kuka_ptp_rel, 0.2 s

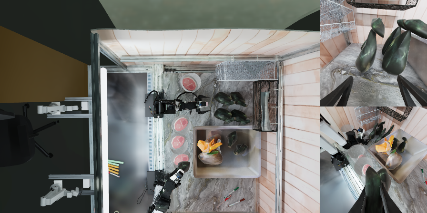R joints 68 65 103 -81 15 11, 128 -101 394, 48 58 -66, 77 -64 1, 22. L joints 0 91 13 66 -3 -3, 372 310 105, 98 4 -20, 5 -100 4, 95. Camera 44 358 2020, -1 -3 -100, 100 -2 -1

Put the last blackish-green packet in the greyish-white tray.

R: PTP_REL {A1 -4.00, A2 2.30, A3 5.49, A4 -1.80, A5 -2.83, A6 -2.60}
R: GRIP(0.0)
L: GRIP(94.8)
